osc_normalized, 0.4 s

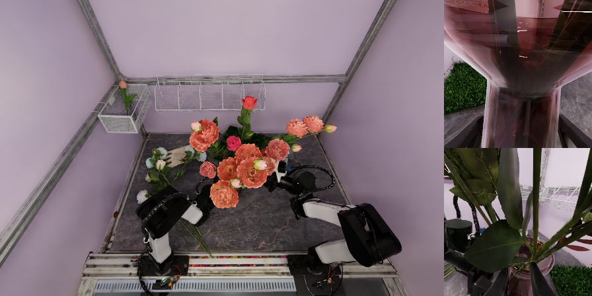R 294 -75 243, 36 92 15, 92 -37 10, 24. L 331 9 123, 75 -66 -9, -66 -75 1, 80. Camera -121 60 878, 65 0 -76, 0 -100 -1

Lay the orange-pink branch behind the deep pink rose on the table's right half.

[-0.070, -0.052, 0.107, 0.089, -0.063, -0.112, 0.50, -0.022, -0.030, -0.010, 0.015, 0.001, 0.079, 0.17]
